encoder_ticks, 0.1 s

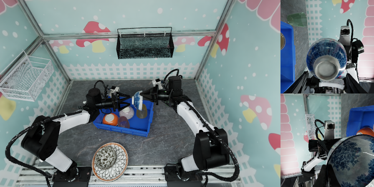R joints 10 83 63 -4 -65 67, 338 -86 300, 21 96 -19, -5 -18 -98, 4. L joints -25 94 51 37 54 -83, 332 -2 249, 19 -98 -8, -2 -8 100, 67. Camera -129 -76 880, 63 0 -77, -1 -100 -1
2162,2998,2760,1999,1309,2813,4,1761,3122,2628,2472,2664,1101,67

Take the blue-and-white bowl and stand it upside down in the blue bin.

2162,2998,2760,1999,1309,2813,0,1756,3121,2625,2477,2643,1097,67
